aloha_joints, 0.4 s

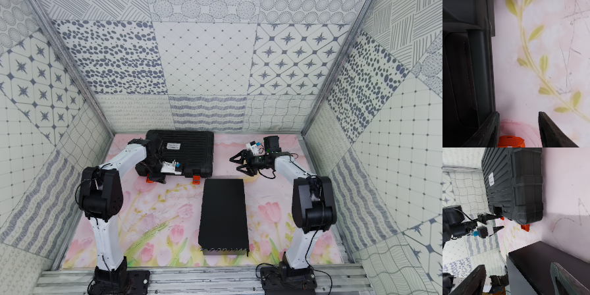R joints 3 107 74 -25 -56 35, 417 -131 150, 23 85 -48, -9 -47 -88, 67. L joints -11 121 96 -61 10 81, 408 201 59, 2 -19 -98, -100 3 -2, 43. Camera -89 -39 894, 63 -3 -78, -3 -100 2
[-0.189, 2.106, 1.671, -1.064, 0.168, 1.411, 0.49, 0.060, 1.864, 1.298, -0.433, -0.976, 0.607, 0.77]

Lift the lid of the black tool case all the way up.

[-0.197, 2.245, 1.873, -1.111, 0.225, 1.384, 0.50, 0.174, 2.131, 1.381, 0.212, -0.942, 1.303, 1.00]
